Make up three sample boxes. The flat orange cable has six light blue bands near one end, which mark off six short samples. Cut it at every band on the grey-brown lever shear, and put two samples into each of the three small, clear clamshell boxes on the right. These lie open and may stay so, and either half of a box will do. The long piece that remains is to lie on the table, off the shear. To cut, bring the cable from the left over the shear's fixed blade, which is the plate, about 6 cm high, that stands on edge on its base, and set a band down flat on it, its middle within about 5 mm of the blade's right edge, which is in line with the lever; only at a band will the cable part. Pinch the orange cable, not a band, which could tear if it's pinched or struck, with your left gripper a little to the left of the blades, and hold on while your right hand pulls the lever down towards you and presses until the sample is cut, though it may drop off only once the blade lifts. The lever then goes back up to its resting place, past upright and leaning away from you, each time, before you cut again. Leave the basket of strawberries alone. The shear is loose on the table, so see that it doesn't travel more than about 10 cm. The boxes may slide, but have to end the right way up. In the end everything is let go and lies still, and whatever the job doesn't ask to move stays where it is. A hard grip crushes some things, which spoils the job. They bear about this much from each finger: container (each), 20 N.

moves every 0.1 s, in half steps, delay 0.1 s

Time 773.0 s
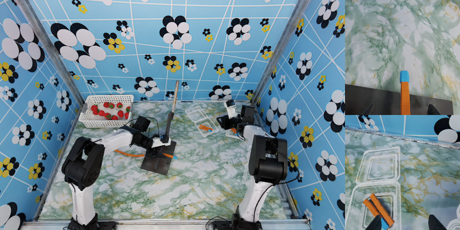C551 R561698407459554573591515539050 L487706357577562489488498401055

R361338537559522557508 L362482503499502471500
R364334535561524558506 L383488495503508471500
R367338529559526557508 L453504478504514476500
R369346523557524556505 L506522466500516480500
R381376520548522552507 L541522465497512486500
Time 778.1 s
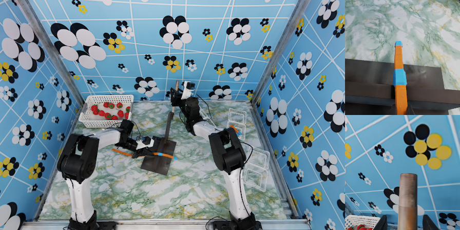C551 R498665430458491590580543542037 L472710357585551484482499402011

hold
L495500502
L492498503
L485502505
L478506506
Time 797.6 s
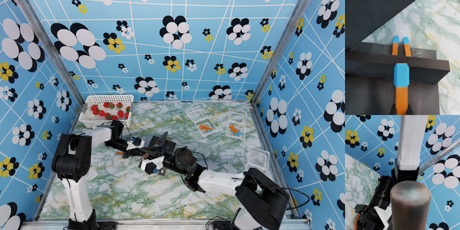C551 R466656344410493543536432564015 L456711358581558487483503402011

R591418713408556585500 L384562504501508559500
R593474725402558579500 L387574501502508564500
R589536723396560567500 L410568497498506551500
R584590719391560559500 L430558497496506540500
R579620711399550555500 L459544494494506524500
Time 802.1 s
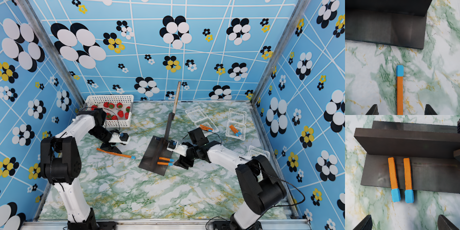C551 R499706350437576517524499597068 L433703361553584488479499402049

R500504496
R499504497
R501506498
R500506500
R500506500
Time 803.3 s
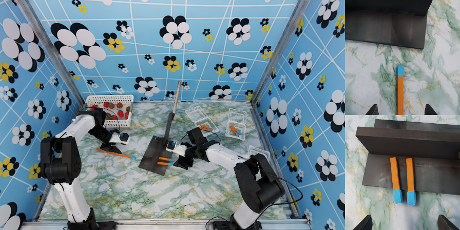C551 R497708350438577514521500598068 L433703361553584488479499402049

R418560526507490505500
R441554521506496502500
R462548514504500502500
R482526512504504502495
R494514510502504501495
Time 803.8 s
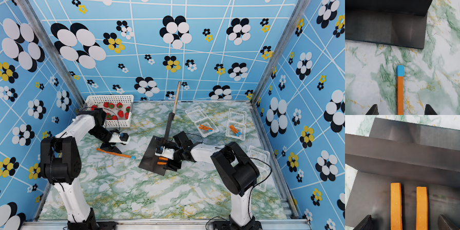C551 R484720352437577509514500599068 L433703361553584488479499402049

R503514503499504497490
R506514502499504497493
R506514500499504497492
R508514501499504497495
R508514501500504496494
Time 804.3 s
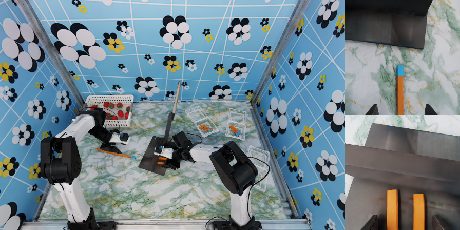C551 R483721353435576510514499599054 L433703361553584488479499402049

R509514499
R510514498498502495490
R508512497497502497490
R509512495498502495490
R510512496498502495490
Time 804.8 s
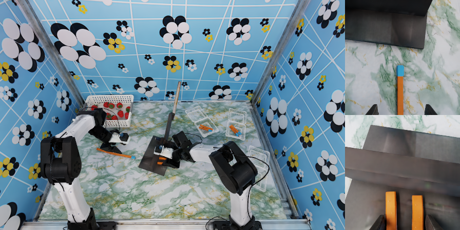C551 R483721353435575510515499599041 L433703361553584488479499402049

R510512496498502495490
R510512496498500495490
R510512496498500495490
R510512496498502495490
R510512496498502495490
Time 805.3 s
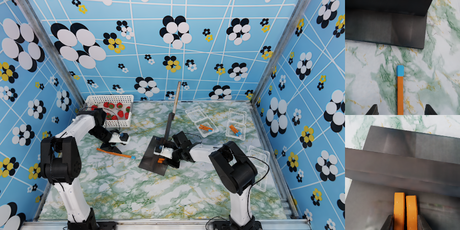C551 R482721353435575510515499599024 L433703361553584488479499402049

R510512496498502495490
R510512496498502495490
R510512496498502495495
R510512496498502495495
R530480484493502491495
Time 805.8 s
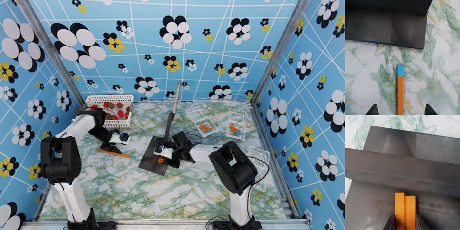C551 R482721353435575510515499599021 L433703361553584488479499402049

R550450473488500488505
R572424484486514486500
R580400501489526491500
R593400526492554492500
R606414537490576492500
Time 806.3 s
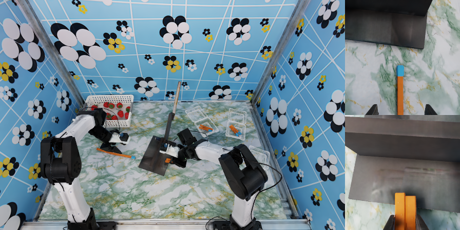C551 R494715352445583511525503597021 L433703361553584488479499402049

R618434538489590491500
R627450538487596490500
R631454529490598492500
R633452525495600496500
R635452515499600497500
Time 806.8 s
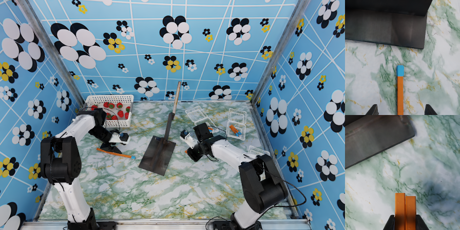C551 R521709358469590530574503568021 L433703361553584488479499402049

R636452511503600497500
R633454503507600499500
R632458494512600498500
R632460485516602498500
R634460480519602497500
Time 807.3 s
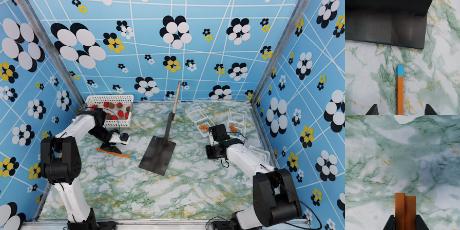C551 R550707356499592539599496511021 L433703361553584488479499402049

R632460475523602497500
R630462469526602494500
R625466459532600492500
R621468453534600490500
R618474450540598488500
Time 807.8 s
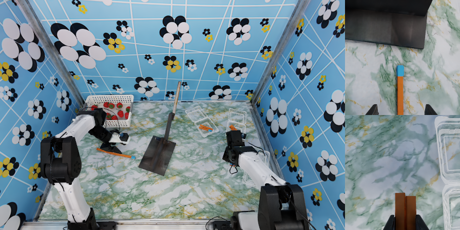C551 R576706346532588535585490449021 L433703361553584488479499402049

R618476451543598485500
R602488453543586485500
R588496456541576485500
R560496471533552488500
R541492485525534491500
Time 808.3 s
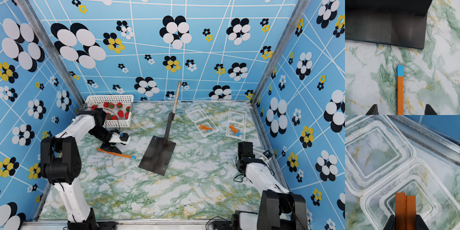C551 R595711330556581519545490411021 L433703361553584488479499402049

R523480507524518495500
R514474519521510496500
R508472523520506498500
R507472520519504497500
R505474519517504496500
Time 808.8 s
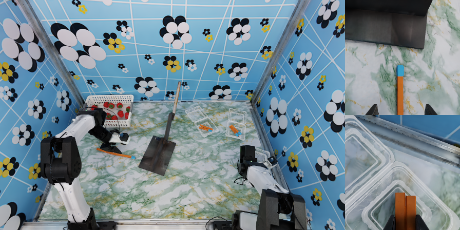C551 R598713327559579516536492407021 L433703361553584488479499402049

R505474519516502498500
R504476517514502497500
R503482514512502498500
R502488510507500499500
R501494507
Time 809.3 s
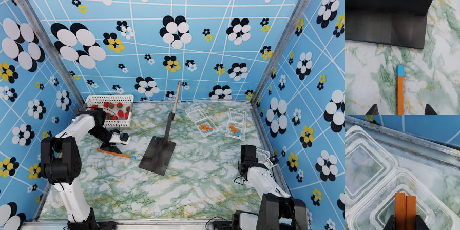C551 R598710329561577520534497406021 L433703361553584488479499402049

R500494504
R500496504
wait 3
R507508505
R512520507499496502500
R511542505
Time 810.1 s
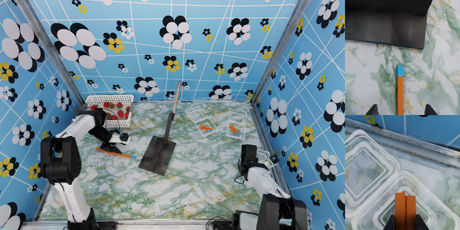C551 R599710330561576521534499406021 L433703361553584488479499402049

R502566501497494503500
R491572496496492505500
R491562496498494506500
R492536503500496504500
R492524503
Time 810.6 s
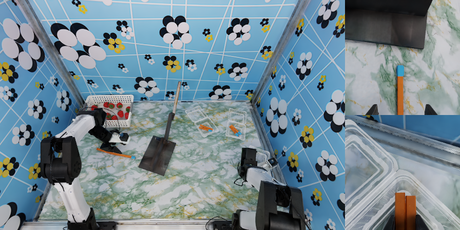C551 R601718331562576521535498406021 L433703361553584488479499402049

R492520499498496504518
R490518494498496506518
R491520490496496505511
R490522487494496504500
R487494469484498506500
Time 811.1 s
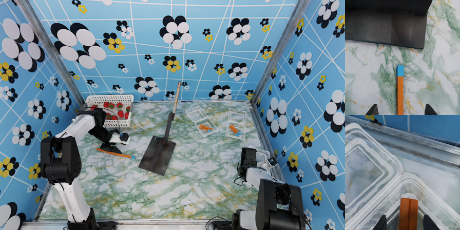C551 R601718331562575523535499406038 L433703361553584488479499402049

R486464451477502508500
R478422458482506506506
R471392477490510502506
R450390494496508500515
R436396497494506498512
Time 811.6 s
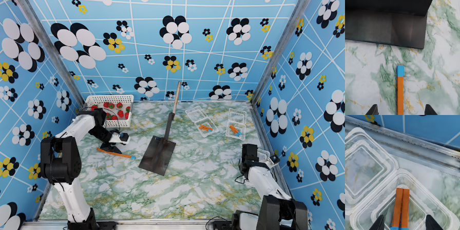C551 R596704331560578521535498406049 L433703361553584488479499402049

R446422499497504497510
R464440502502502496505
R488466493500506496500
R500480489498506495500
R504484491498504495500
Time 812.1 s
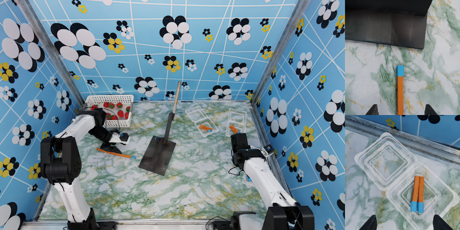C551 R588695334558578524538500407059 L433703361553584488479499402049

R506486492498504495500
R504484495500504496500
R504484495500504496500
R503486497
R503492497
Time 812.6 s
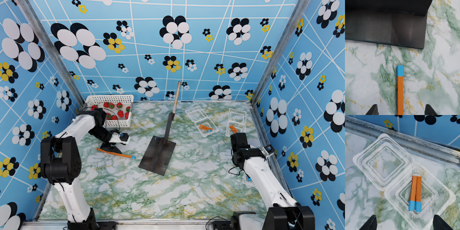C551 R588693333559577523536499407059 L433703361553584488479499402049

R503498497
R500498500
hold
hold
hold
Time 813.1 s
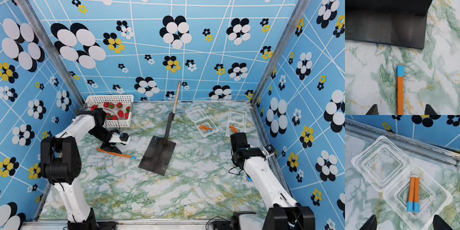C551 R588693333560577522535499406059 L433703361553584488479499402049

hold
hold
hold
hold
hold
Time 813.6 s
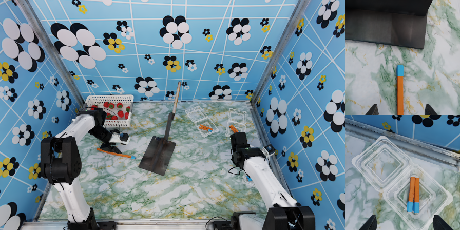C551 R588693333560577522535499406059 L433703361553584488479499402049

hold
hold
hold
hold
hold
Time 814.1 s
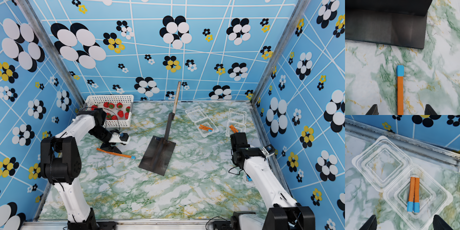C551 R588693333560577522535499406059 L433703361553584488479499402049

done
